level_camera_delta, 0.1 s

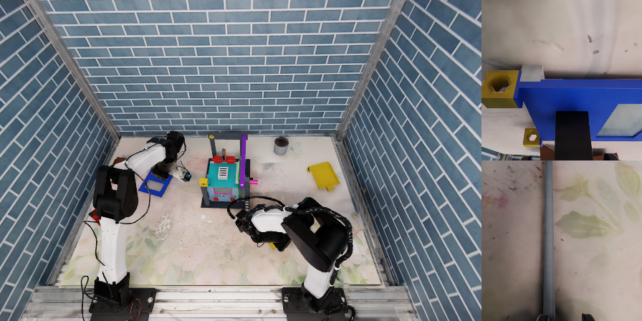R 168 847 328, 67 70 26, 52 -20 -83, 23. L -359 820 597, -45 86 23, -29 10 -95, 47. Camera 875, -1 78 63, 100 2 0

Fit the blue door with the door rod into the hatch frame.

R498507508502498502501 L498509498499501500501
